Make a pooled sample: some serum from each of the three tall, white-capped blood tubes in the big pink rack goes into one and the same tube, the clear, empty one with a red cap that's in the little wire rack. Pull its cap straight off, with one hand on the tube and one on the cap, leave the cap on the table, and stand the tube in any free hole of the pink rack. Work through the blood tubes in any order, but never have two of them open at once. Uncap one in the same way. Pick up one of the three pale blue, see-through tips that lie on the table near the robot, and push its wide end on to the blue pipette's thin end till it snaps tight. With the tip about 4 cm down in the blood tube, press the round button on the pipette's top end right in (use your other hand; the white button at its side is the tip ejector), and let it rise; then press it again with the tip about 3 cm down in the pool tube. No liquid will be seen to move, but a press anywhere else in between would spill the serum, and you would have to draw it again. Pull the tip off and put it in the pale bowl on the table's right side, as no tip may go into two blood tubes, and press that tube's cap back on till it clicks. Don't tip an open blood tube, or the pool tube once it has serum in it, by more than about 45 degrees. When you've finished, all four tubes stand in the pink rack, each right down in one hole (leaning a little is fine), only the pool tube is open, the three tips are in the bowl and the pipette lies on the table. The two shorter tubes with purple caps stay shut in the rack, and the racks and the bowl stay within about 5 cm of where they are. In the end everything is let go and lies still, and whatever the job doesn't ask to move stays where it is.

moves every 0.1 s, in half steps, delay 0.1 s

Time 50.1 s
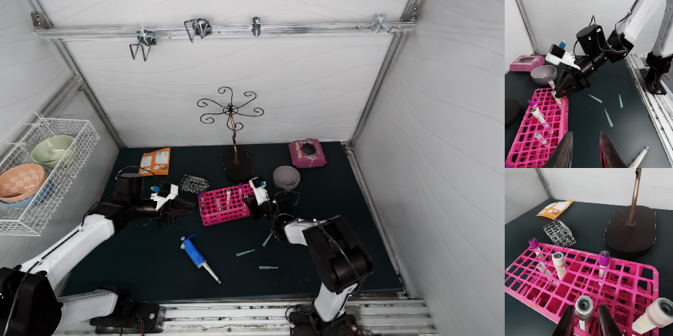C549 R489692379437539567577519561025 L453663352596524514514501401029

R493500504
R496498503
hold
hold
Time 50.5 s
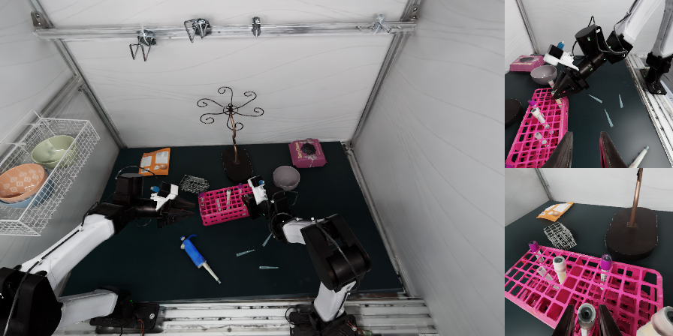C549 R488692380437538567577519561025 L453663352596524514514501401029

hold
hold
hold
R500502500500500500475
R500502500500500500475
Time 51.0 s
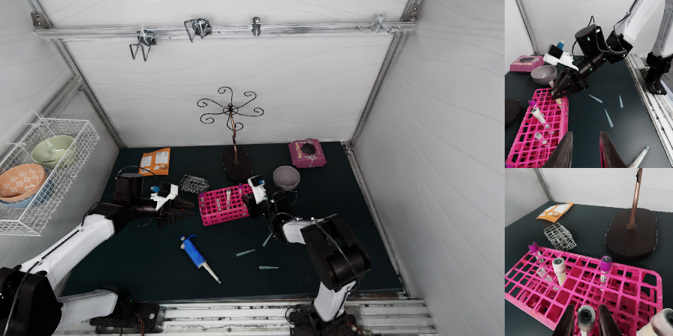C549 R488692380437538567577519561020 L453663352596524514514501401029

R502502500500500500487
R502502498500500500487
R500502498500500500487
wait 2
R502486498503500495490 L504502501
R504472497509502492490 L506502501500504500500
R501442494514502489490 L513506502500506500500
